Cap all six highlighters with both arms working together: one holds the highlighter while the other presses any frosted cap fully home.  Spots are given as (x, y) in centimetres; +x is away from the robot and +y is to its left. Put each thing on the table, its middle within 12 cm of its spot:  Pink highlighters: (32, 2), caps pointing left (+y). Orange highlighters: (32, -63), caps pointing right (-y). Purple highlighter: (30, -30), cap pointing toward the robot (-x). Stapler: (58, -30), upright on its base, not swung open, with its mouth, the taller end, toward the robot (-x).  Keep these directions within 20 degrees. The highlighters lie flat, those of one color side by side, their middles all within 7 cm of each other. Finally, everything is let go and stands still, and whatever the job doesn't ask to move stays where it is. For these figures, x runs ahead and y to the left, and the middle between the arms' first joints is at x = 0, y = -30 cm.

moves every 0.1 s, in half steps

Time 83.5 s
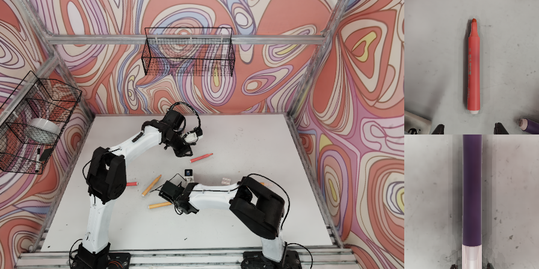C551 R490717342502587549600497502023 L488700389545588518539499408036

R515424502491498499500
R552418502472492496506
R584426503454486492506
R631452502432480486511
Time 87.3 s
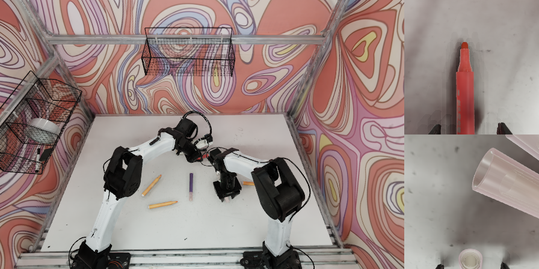C551 R528719339506598481596500527043 L499714391546587517537498407041

R497502510 L511530513
R498500508 L512530511
R498500503 L508528509
L505516503
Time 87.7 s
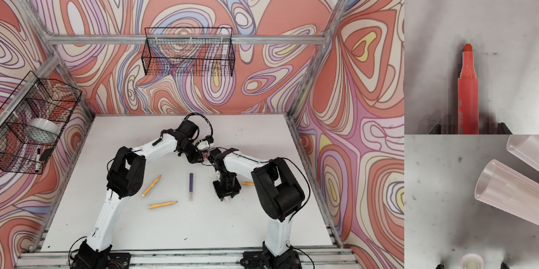C551 R528720340505598482596500527043 L500718392545588517538498407041

L504502505
L502498504
hold
hold
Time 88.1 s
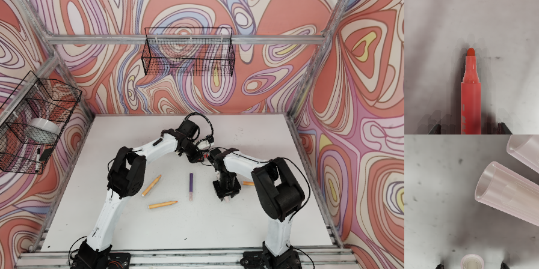C551 R528720340505598482596500527043 L501718393545587518538499408041

hold
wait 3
R502498501500500500460 L498500499500500500460
R500498500499500502460 L498500499500500500460
R500498500499498502479 L498500499500500500481
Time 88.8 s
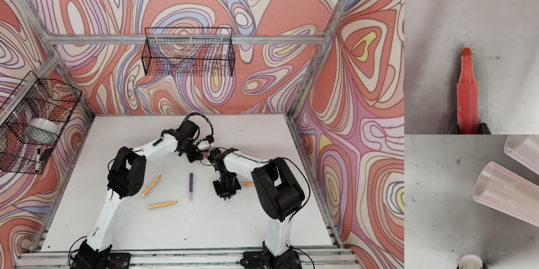C551 R528720340505598482596500526014 L501718393545587518538499408014

R500498500500498500487 L498500499500500500486
R500498500500498500487 L498500499500500500486
R500498500500500500487 L498500499500500500486
R500484500 L498488499
R500468500 L499474497
R493434505504506505490 L493444492
R488406514511512509490 L490414485498500499490
